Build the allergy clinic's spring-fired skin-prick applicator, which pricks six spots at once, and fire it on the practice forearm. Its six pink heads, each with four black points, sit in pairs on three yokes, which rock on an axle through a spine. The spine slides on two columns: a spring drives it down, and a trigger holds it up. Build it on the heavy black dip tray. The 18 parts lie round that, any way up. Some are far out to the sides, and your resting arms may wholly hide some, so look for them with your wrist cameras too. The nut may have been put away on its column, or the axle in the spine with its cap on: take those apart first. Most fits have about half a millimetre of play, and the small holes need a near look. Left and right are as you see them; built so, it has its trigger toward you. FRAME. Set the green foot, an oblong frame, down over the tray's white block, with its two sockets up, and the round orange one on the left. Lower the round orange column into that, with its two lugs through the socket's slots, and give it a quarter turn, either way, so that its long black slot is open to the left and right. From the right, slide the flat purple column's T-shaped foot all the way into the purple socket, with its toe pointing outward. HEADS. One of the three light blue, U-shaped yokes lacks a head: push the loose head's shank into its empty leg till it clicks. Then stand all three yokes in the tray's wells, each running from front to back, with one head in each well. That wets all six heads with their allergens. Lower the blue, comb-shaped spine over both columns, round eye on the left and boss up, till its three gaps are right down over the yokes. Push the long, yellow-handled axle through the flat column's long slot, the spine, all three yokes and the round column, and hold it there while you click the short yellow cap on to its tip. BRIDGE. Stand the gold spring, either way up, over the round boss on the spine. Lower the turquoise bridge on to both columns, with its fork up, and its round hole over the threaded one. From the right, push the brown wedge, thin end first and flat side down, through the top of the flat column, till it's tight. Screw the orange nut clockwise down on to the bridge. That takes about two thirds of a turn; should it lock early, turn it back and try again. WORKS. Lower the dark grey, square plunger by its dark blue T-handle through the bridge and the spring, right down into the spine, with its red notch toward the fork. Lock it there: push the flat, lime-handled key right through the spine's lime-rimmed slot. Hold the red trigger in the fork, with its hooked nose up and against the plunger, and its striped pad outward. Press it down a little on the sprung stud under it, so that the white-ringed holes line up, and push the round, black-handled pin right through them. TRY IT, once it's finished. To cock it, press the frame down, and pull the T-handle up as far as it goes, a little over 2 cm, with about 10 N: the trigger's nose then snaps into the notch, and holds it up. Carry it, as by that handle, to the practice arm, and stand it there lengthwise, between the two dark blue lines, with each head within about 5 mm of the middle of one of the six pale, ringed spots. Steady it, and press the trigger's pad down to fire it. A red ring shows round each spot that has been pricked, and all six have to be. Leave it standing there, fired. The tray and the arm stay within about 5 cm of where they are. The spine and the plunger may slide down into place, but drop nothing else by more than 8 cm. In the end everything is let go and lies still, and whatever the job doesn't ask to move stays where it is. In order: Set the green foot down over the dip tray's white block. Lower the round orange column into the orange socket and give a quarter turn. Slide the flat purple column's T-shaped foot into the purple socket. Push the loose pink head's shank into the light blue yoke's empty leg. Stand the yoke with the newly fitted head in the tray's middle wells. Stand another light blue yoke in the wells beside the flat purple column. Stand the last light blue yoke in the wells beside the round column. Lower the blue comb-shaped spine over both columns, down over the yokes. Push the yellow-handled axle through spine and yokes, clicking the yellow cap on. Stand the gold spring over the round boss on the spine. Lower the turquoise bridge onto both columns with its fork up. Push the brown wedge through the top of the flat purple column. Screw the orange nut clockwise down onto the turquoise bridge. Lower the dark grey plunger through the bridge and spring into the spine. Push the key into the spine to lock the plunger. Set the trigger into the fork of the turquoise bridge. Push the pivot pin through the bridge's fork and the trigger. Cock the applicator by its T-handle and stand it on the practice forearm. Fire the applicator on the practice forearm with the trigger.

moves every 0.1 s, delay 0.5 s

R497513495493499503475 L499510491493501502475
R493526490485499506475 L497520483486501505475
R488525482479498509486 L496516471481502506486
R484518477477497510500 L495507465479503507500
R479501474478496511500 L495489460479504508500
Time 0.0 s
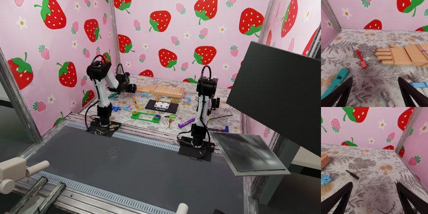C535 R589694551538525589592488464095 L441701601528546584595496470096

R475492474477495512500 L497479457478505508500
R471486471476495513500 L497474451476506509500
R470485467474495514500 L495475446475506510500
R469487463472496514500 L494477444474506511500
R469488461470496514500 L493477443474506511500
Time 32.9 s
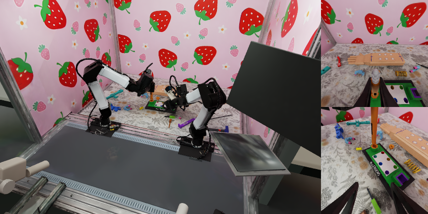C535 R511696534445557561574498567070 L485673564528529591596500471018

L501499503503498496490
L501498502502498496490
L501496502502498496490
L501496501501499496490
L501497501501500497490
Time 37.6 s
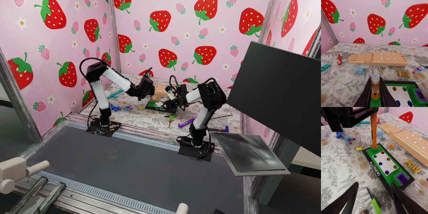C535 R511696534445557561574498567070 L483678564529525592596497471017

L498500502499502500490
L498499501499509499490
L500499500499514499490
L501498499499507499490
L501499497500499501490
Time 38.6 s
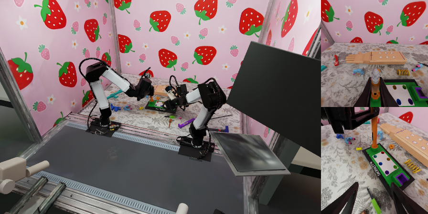C535 R511696534445557561574498567070 L484679564530526592595498470017

L499497502
L499497502
L499497502
L499497501
L499498501
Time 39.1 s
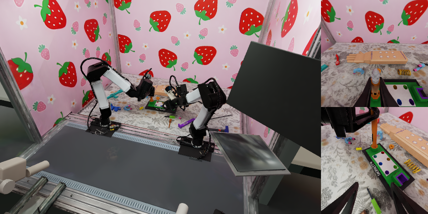C535 R511696534445557561574498567070 L484680564528526592596499471017

hold
hold
hold
L501499501500500499490
L502499501501501498490
L502503501
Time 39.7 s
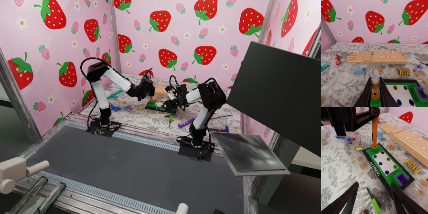C535 R511696534445557561574498567070 L484680564527527592596500472017

L503507500
L502511499
L501511499500501499490
L500510499
L500508499
L499509499499501499490
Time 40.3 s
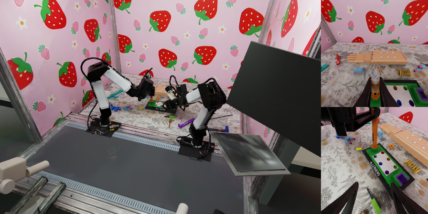C535 R511696534445557561574498567070 L484680564527527593596500472017

L499510498499502500490
L499509498
L499508498
L499507498
L499507498
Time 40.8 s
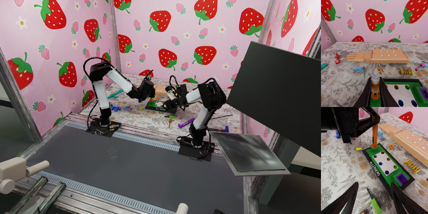C535 R511696534445557561574498567070 L485683564526527593596501473017

L499507498
L499507498
L500506499
L500506499
L501506499
L501506499
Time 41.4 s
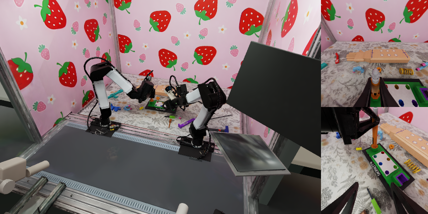C535 R511696534445557561574498567070 L484684564526527593596500473017

L500505499
L500505499
L507500498500507501490
L514494497501514499490
L514494496500520499490
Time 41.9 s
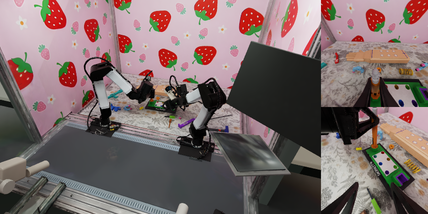C535 R511696534445557561574498567070 L484684564527526593596499473017

L513495495500525499490
L513496494500528499490
L513496492500529499490
L513497491500530500490
L513497490500530500490
L513498489501530500490
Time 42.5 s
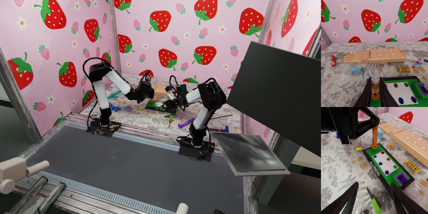C535 R511696534445557561574498567070 L485684564535526590593501464017

L512498488501530500490
L511498487501530499490
L510498486501531500490
L509498485501531500490
L509499485501531500490
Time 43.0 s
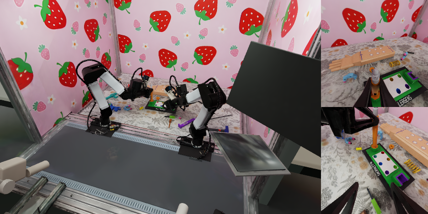C535 R511696534445557561574498567070 L485684564560526576579500438017

L507499485501530500490
L506500485501529501490
L506501486500529501490
L505501486500529502490
L504502487499529502490
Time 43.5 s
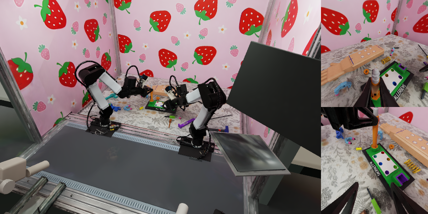C535 R511696534445557561574498567070 L485684564580526555557500418017

L502503487499528502490
L501504487498528502490
L500505486498527502490
L499506486497527502490
L497508486496526502490
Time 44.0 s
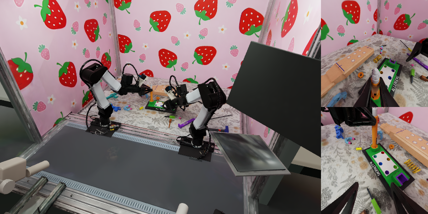C535 R511696534445557561574498567070 L484684563593525526527501404017

L496508485495526502490
L494509483494525502490
L496507487495519502490
L497506490495513502490
L498505493496508502490
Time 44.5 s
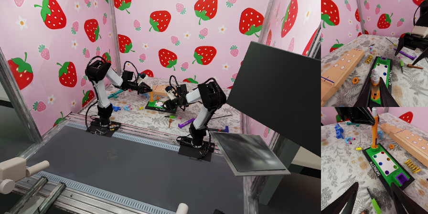C535 R511696534445557561574498567070 L484684563597525497496502400017

L500503497497506502490
L500502500497504502490
L501501502497504502490
L501501502498503502490
L501501501498502502490
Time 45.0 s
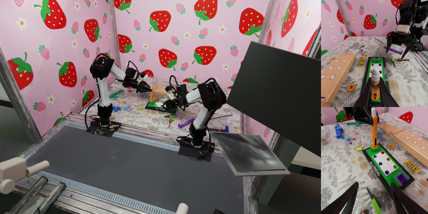C535 R511696534445557561574498567070 L484684563594525477476503403017

hold
hold
hold
L501500502
hold
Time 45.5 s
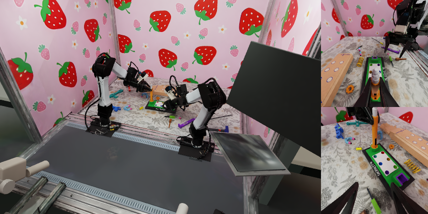C535 R511696534445557561574498567070 L484684563593525472470501404017

hold
hold
hold
hold
L501497501501500500514
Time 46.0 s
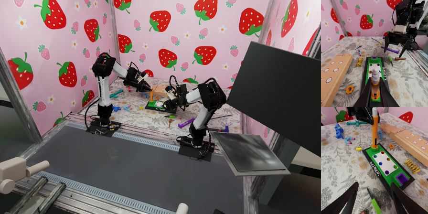C535 R511696534445557561574498567070 L484684563592525471470500405017

L501494500501500499512
L501494500501500499510
L501492501502500497500
L501491501502501497500
L501491500502501497500
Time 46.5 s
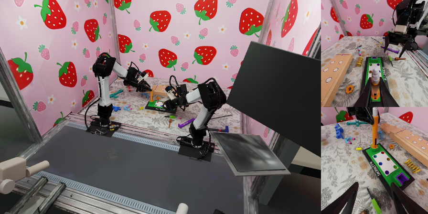C535 R511696534445557561574498567070 L484684563592526471470499405018

L502491500502501496500
L502490501503501496500
L502490501503501496500
L501491500503501496500
L501491499502501497500
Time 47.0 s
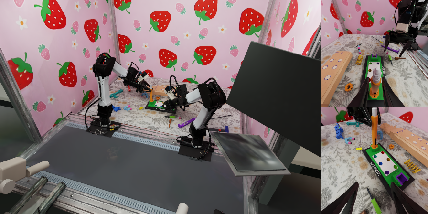C535 R511696534445557561574498567070 L484685563592528471471497404028

L501492499502501497500
L500494498
L500496499
hold
hold
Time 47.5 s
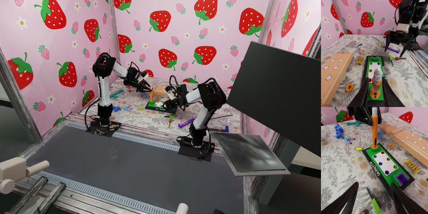C535 R511696534445557561574498567070 L484684564592527472471499404028

hold
hold
R501504498495503501465 L494502496498501501500
R502508495490505501465 L489502493497502501500
R503509495484509501483 L480501494497503502500
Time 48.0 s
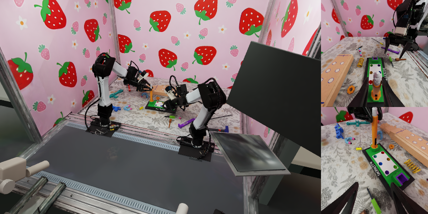C535 R511696534445557561574498567070 L484683564593525471470501404028

R504508496481513502500 L473498498498502503500
R503504498480515503500 L473496509499503507500
R502505496478516503500 L476500513497505512500
R504508493476516502500 L488506521498508516517
R505508492476517502500 L495511523499510519517
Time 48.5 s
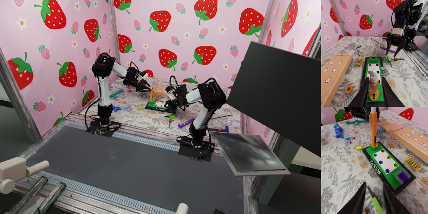C535 R511697534447560560576502566036 L483683562592525470469499405028

R505508492481514501500 L497514513498509517509
R505509491480514501500 L504519510499510519500
R506509491479516501500 L511522510500512522500
R507507491478518501500 L523527511503515523500
R508505491477519501500 L528532507504516524500
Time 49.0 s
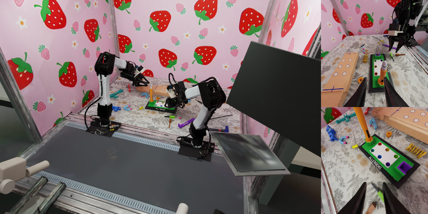C535 R512697533454571553585520548036 L478677575589534469465505406045

R510507488477520500500 L527539497503516524500
R510508487477520500500 L526541494503515523500
R510508488481516499500 L513536493501511519500
R510507488482515499500 L512537490502510518500
R511506489482516499500 L514538488503510517500
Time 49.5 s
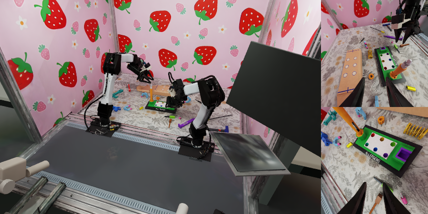C535 R514699531459580545591530529036 L486678584578550463453508412045

R509504491485514499500 L512535491502509515500
R511505490483515499500 L515539486502509514500
R513505488482517498500 L515542482501509514500
R511505490484514498500 L508536485501507512500
R512505487483515498500 L507534485500506511500
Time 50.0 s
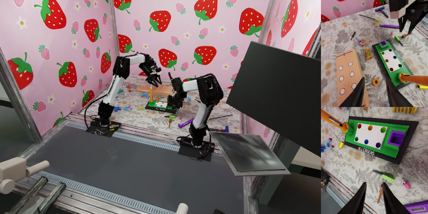C535 R516700528466588532593535502036 L499686583560567457437508423045

R514506485481517498500 L504532484499505510500
R517506483479519498500 L500528489498503509500
R518506481478520498500 L496527494497502508500
R520506478478520498500 L493525497497501508500
R520507477478520498500 L493524498497500508500
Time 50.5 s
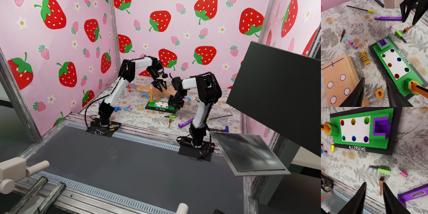C535 R519701525470593523592534482036 L508694577550574454428506431045

R521507476478520497500 L493522498497500508500
R522508475478519497500 L493521498497500507500
R523508475479518497500 L493518497497500507500
R524507475480517497500 L494511497498500505500
R517506478484512498500 L495504497499500503500
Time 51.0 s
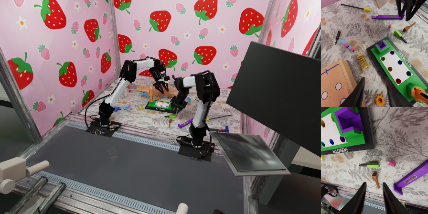C535 R527703521477597509585525453036 L510696575547575454425506434045

R514506479485509498500 L497501497
R513507479487507498500 L498499498
R514508479487507498500 L500497499
R513508479487507498500 L500497499
R509507480488505499500 L501497500
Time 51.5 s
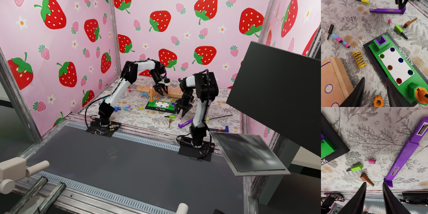C535 R535706516480598497572513432036 L509701575543577453425501434045

R508507480488504499500 L501497500
R508507480489504499500 L501496500
R509507479488504499500 L501496500
R509508479488505499500 L501496500
R507507481489504499500 L501496500
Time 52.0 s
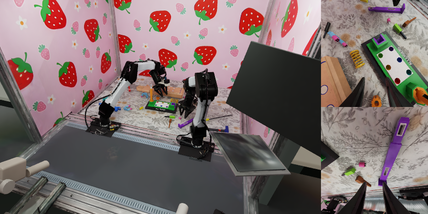C535 R540707514480598493567508426036 L508702574542577452425499434045

R505506482490502499500 L501496500
R503504483491501499500 L501496500
R502504483491501499500 L501496500
R502504483491501499500 L501497500
R502503483491501499500 L501497500
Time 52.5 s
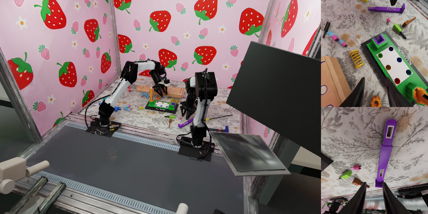C535 R542708513480597490563505423036 L508702574542577452425499434045

R502503486492501499500 L501497500
R502501490495501500500 L501497501
R501501495 L500497501
R501500497 L500497501
L500497501
L500498500
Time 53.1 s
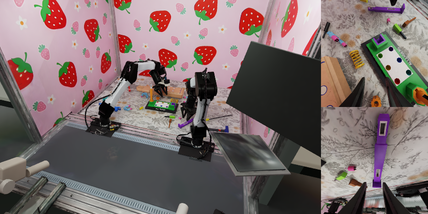C535 R543709510480597486563502422036 L508702574542577452425499434045

L500500500
hold
hold
hold
hold
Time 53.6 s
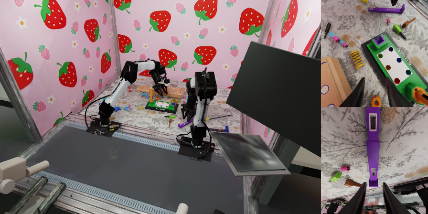C535 R543710508480596482562498422036 L508701574542577452425500434045

hold
hold
hold
hold
hold
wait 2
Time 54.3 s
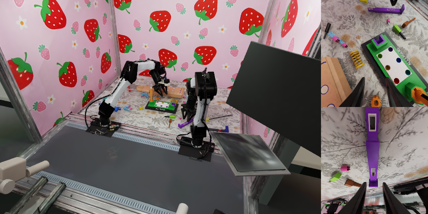C535 R543710508480596482562498421036 L508701574542577452425500434045

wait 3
R500501500
hold
R499501500
hold
hold
R499501502
R499502503
R497506506503500500500
R495511509505500500500
R495516506504500500500
R495516503
R495514501
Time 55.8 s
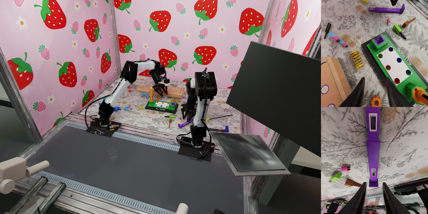C535 R543710508480596483562499421036 L508701574542577452425500434045

R495513501500501500500
R496511499498501500500
R496511498
R497511495496500499500
R497510494496499499500
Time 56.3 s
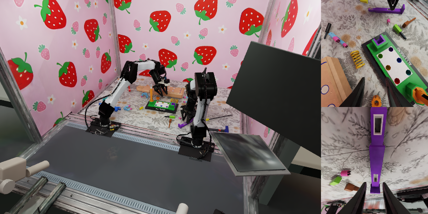C535 R542714509480597487562503422036 L508701574542577452425500434045

R497508496497500499500
R498506497
R498505498
R499504498
R499504498
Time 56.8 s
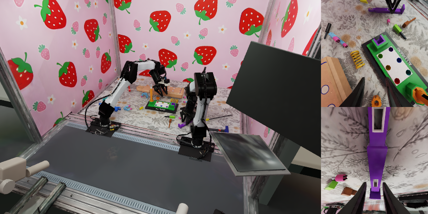C535 R542717508480597487562502421036 L508701574542577452425500434045

R499504498
R499503498
R499502498
hold
hold
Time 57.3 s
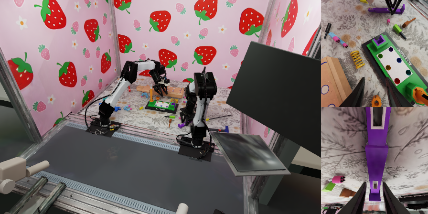C535 R541718508480597486562502421036 L508701574542577452425500434045

hold
R501500500500500500464
R501500500500499500464
R501500500500499500482
R501500500500499500482
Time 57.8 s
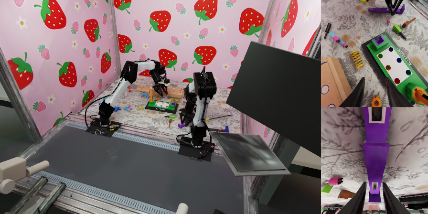C535 R541719507480597485562500421036 L508701574542577452425500434045

R500500500500500500482
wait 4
R501496496498500500490
R501491491496500500490
R501482492496499500490
R500473495498497501490
R498468505503493505490
R496468512507489508490
R494474513507484512490
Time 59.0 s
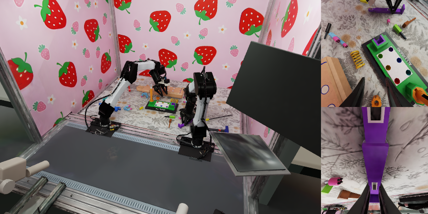C535 R541719507480597484562500421019 L508701574542577452425500434045

R494479514507482514490
R494481515508480516490
R493484517509478517490
R492485518511477518490
R491485518512477518490
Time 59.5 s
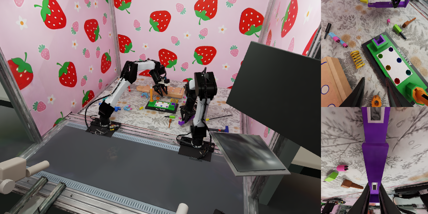C535 R540711508477596483568503427019 L508701574542577452425500434045

R491485519514477518490
R491485519515478518490
R491486519516478519490
R491486519517478519490
R491486520518479518490
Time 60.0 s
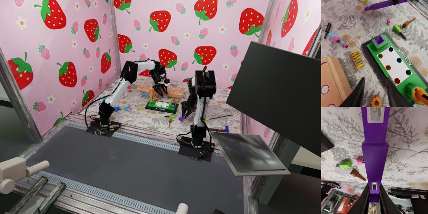C535 R539707514465592485581522446019 L508701574542577452425500434045

R491485520519479518490
R491485521521480518490
R491485521521481518490
R492486521522481518490
R492486522524482518490
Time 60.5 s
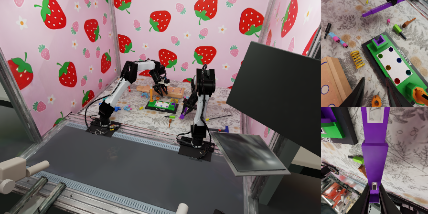C535 R538705520451587488585544473019 L508701574542577452425500434045

R493485522525483518490
R493485523526484517490
R493484524528484516490
R493485525528485516490
R494485524529485516490
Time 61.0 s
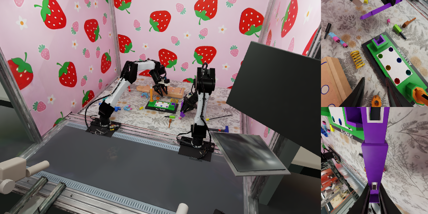C535 R537704525439579492579561503019 L508701574542577452425500434045

R495485525529486516490
R496484524530487515490
R496484524531488515490
R496483524532489514490
R497484524532490514490
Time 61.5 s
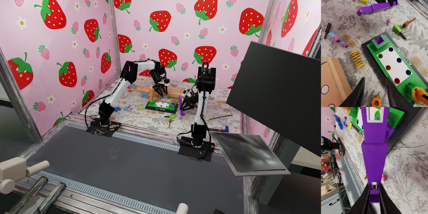C535 R536702529429571498567568530019 L508701574542577452425500434045

R498483525532490514490
R498483525532491513490
R499483524533492513490
R499483523533493512490
R500484522533494512490
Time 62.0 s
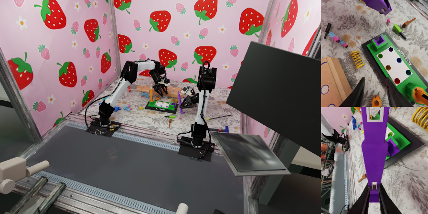C535 R535701535420559506549561562019 L508701574542577452425500434045

R501484522532495511490
R501484522531495510490
R501484521530496510490
R502484520529497509490
R503485519528498509490
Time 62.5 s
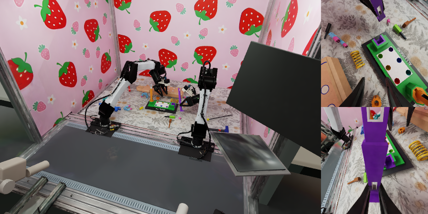C535 R535700540413548514536541584019 L508701574542577452425500434045

R503486519525499508490
R503488519523500507490
R498491518518501506490
R494494517513501506490
R490498513508501506490
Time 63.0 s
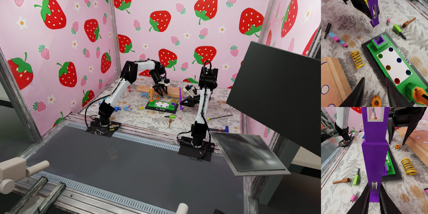C535 R536699545410537521528515595019 L508701574542577452425500434045

R488497510505501506490
R487497507503500507490
R490495506502500506490
R492492505502500506490
R491494501501499506490
